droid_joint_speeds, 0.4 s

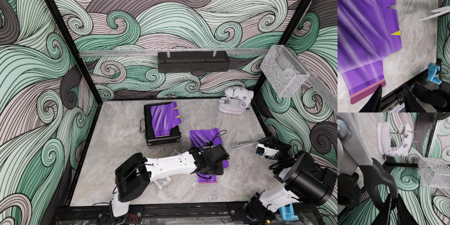R joints -50 91 19 59 -50 -99, 314 -476 128, 99 1 -14, 14 -3 99, 10. L joints -69 110 85 -33 2 -63, 164 -154 114, 15 -51 -85, -18 -86 48, 36. Camera -116 75 884, 64 -1 -77, -2 -100 -1

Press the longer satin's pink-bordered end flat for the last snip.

[0.03, 0.11, -0.09, 0.16, 0.04, -0.15, 1.00, -0.05, -0.02, -0.13, 0.05, -0.06, -0.17, 0.62]
